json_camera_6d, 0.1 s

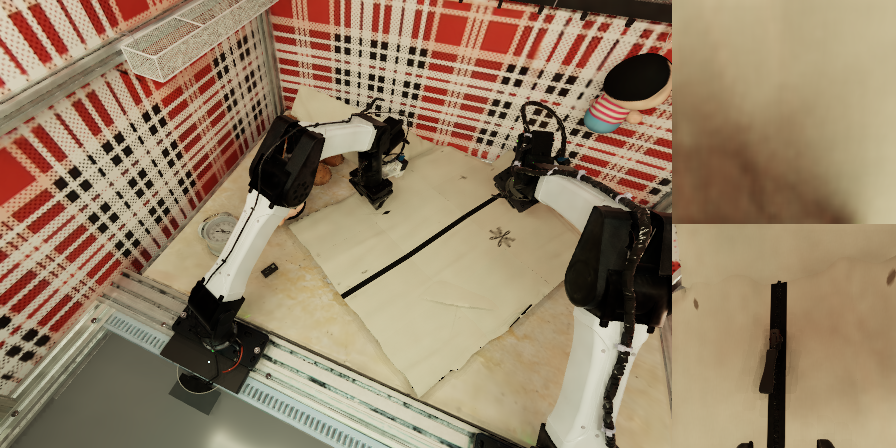R 446 -84 835, 32 0 95, 54 82 -18, 29. L 96 -67 906, 10 54 83, 58 65 -49, 58. Camera 700, 0 -60 -80
{"right": {"position": [0.446, -0.084, 0.835], "rotation": [0.777, -0.571, -0.265, 0.541, 0.821, -0.180], "gripper": 0.029}, "left": {"position": [0.096, -0.067, 0.906], "rotation": [0.811, -0.530, 0.247, 0.576, 0.652, -0.494], "gripper": 0.058}}

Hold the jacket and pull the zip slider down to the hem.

{"right": {"position": [0.447, -0.080, 0.833], "rotation": [0.776, -0.601, -0.195, 0.569, 0.798, -0.196], "gripper": 0.028}, "left": {"position": [0.095, -0.048, 0.890], "rotation": [0.800, -0.542, 0.258, 0.592, 0.642, -0.487], "gripper": 0.018}}
